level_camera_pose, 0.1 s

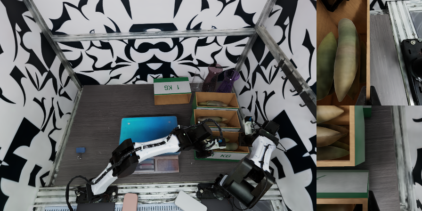R 443 840 361, 4 90 44, 100 -1 -6, 4. L 257 821 285, 70 71 -4, -6 0 -100, 4. Camera 959, -1 82 57, 100 1 0
R611710340504590544600499494004 L564705321570571496494500400004

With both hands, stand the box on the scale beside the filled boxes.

R610710339503591542600500493036 L564707321569572495493500400036
